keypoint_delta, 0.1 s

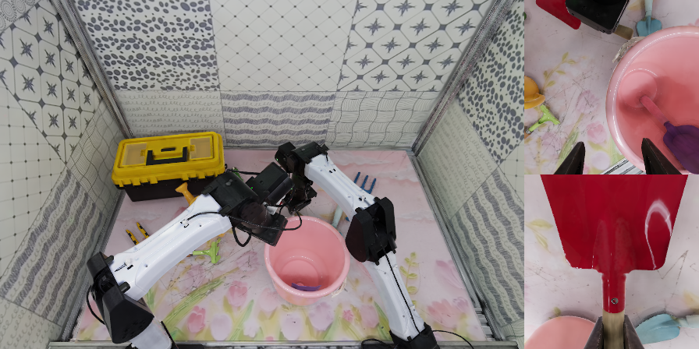R 102 805 504, -6 100 -6, 85 8 53, 18. L 13 651 352, 22 94 26, 86 -6 -50, 55. Camera 889, 0 78 63, 100 0 0

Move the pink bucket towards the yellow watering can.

R500500500515501510485499490 L509528514514494505508498511
